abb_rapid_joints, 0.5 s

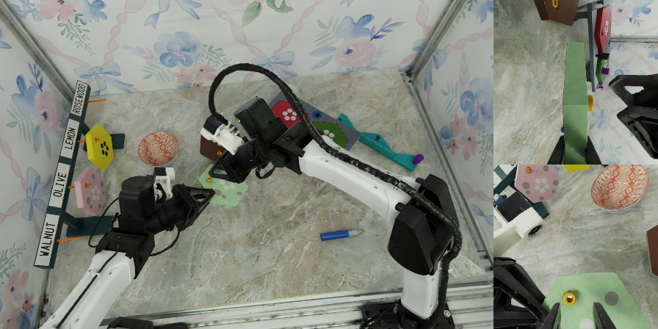R joints 41 116 101 -34 -30 2, 348 105 185, 10 74 -67, 78 -47 -41, 28. L joints -12 69 32 3 38 -66, 297 130 156, 49 -75 -45, 23 -38 89, 15. Camera 3 52 853, 47 -2 -88, -9 -100 -2
T_ROB_R: MoveAbsJ [41.4,115.9,100.6,-34.2,-29.6,2.0], vmax, fine, tool0;
T_ROB_R: g_MoveTo 28.2;
T_ROB_L: MoveAbsJ [-11.9,69.3,32.3,3.0,37.6,-65.6], vmax, fine, tool0;
T_ROB_L: g_MoveTo 15.0;

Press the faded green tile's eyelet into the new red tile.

T_ROB_R: MoveAbsJ [41.4,116.3,101.0,-33.4,-29.3,1.6], vmax, fine, tool0;
T_ROB_R: g_MoveTo 27.7;
T_ROB_L: g_MoveTo 0.0;
